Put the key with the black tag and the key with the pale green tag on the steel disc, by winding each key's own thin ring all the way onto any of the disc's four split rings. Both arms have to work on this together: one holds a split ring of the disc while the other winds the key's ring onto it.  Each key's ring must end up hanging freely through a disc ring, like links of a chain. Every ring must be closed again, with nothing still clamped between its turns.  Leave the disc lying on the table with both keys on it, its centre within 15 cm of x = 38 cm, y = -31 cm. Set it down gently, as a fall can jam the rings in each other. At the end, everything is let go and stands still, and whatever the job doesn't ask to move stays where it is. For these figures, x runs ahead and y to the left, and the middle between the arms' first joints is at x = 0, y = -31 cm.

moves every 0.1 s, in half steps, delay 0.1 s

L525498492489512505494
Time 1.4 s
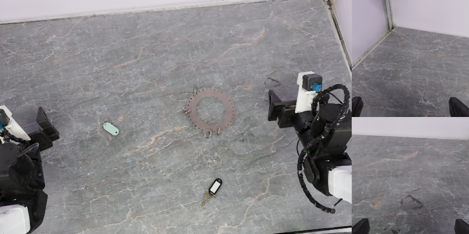C570 R575660328489541591599497513090 L407655309460528587591503541090

L548496483479524512494
L567492476472532517491
L579496472468540521494
L580514468462542522491
L578524465457542524494
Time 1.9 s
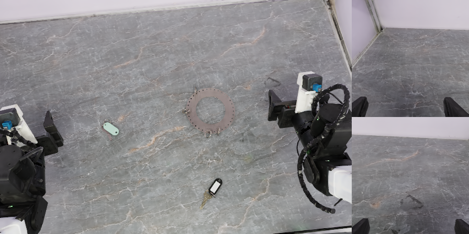C570 R575660328489541591599497513090 L417651306470534589595513527078

L578520467459544526492
L577510469463544527494
L575504469465544527491
L575504469467544527494
L574504467467546525492
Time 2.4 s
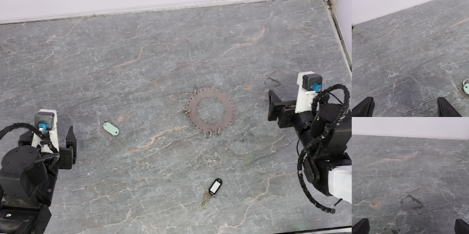C570 R575660328489541591599497513090 L432653301488550586595529496064

L572504467469546525494
L572502465471546525491
L574500465473548526494
L574500465473548526492
L572498467476548524494
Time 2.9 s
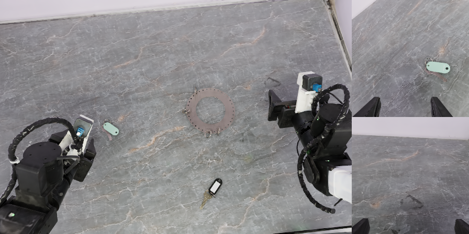C570 R575660328489541591599497513090 L447653296504564577584539463051

L572500467476548524491
L570506465476548524494
L570508465476548524492
L570506465476548524494
L570504465478550522491
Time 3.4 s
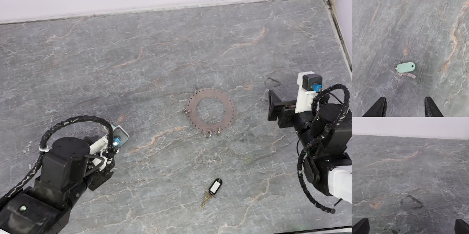C570 R575660328489541591599497513090 L462653291516575564563542435037

L570504465478550522494
L568506462478550522491
L570506463478550522494
L568506462480552520491
L568508460480552520494
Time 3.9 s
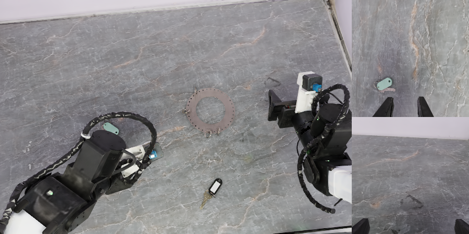C570 R575660328489541591599497513090 L477654286524584548534539415023

L566508460480552520495
L568508460478552518500
L566508460478554518500
L566510458478554518500
L567512454478554518500
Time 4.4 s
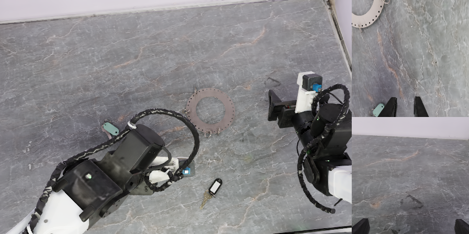C570 R575660328489541591599497513090 L492655281526591531501532405017

L565514452478554518500
L563514454478554518500
L563514454478554518500
L561516454476556518500
L559518452476556518500
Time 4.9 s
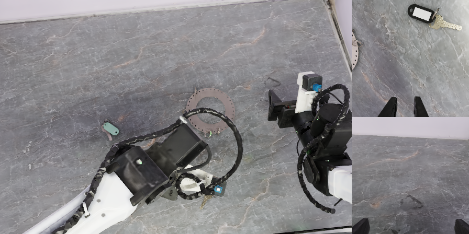C570 R575660328489541591599497513090 L508657276524596514467521408017

L553520451476552518500
L543518452476548516500
L533516455479540514500
L514510463483528510500
L507510467483524510500
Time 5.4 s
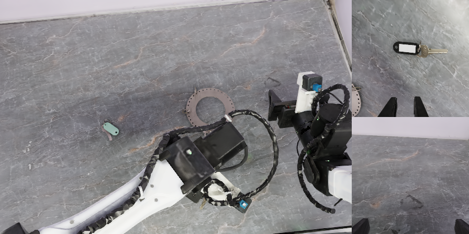C570 R575660328489541591599497513090 L520660272520598500442512419017

L507510469483522510500
L513510471485520509500
L511512469485520509500
L507512469485518509500
L507510471485518509500
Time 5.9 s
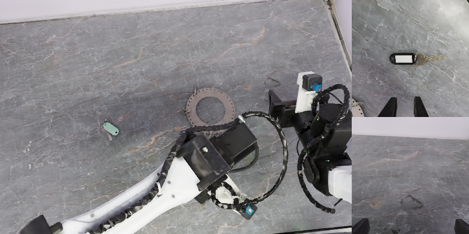C570 R575660328489541591599497513090 L524661270516598494433507426017

L507510471485516509500
L503508472485514509500
L499508474487510507500
L494506475489508507500
L492506477489506507500
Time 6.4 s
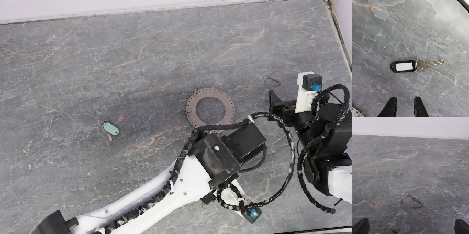C570 R575660328489541591599497513090 L526662269515599491428504430017

L492504479489504507500
L492504479489504505500
L494506483491502505500
L495504485494502503500
L497504492
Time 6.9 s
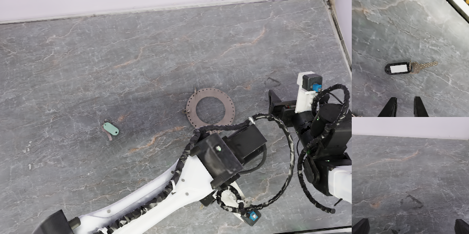C570 R575660328489541591599497513090 L526662267512598488427501431017

hold
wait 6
L506514499
L509528495500504500500
L509528495
L509538491500504500495
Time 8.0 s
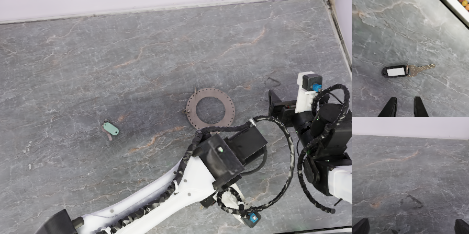C570 R575660328489541591599497513090 L526664266512598486427499432017

L505540488500504500495
L505540490
L505532492
L507528495
L505528494500502500500
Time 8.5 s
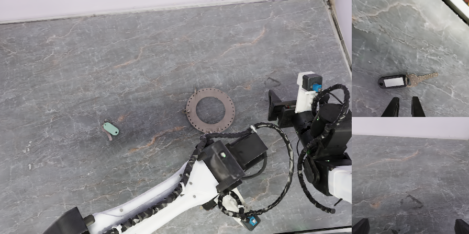C570 R575660328489541591599497513090 L527668265512598486425499433012

L503530494
L501532492500504502500
L499534492
L501528492
L499522494
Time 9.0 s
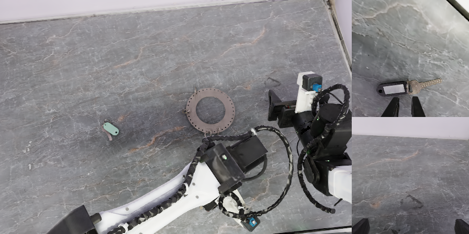C570 R575660328489541591599497513090 L528672264512598486425500434012

L498516496
L496514496
L496514496
L494514495
L496512496
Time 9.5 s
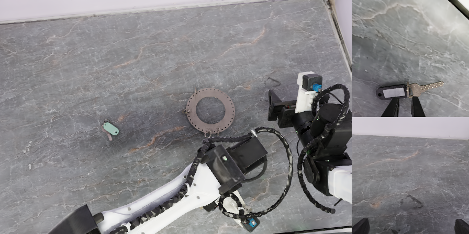C570 R575660328489541591599497513090 L528673264512598486424500435012

L498508498
hold
hold
hold
hold
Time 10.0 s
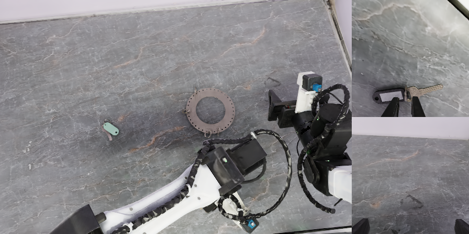C570 R575660328489541591599497513090 L528674263512598486424499435012

L498504502
L500508502
L500512502
L500514502
L500510502
L502506502
L502504504
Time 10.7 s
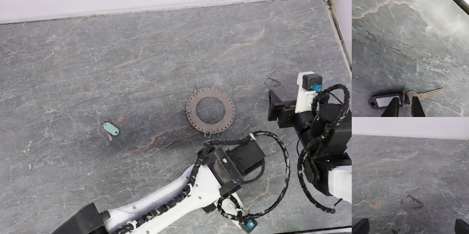C570 R575660328489541591599497513090 L528676263511598485424499435012

L502504502
hold
hold
hold
hold
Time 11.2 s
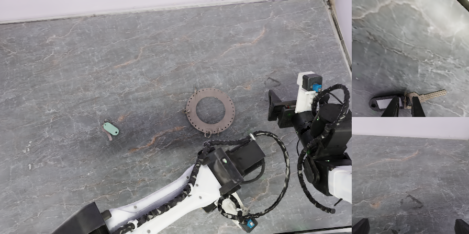C570 R575660328489541591599497513090 L528677263511598486424499435012

L500500502500500500495
L500500502500500500495
hold
hold
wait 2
L500498502500500500495
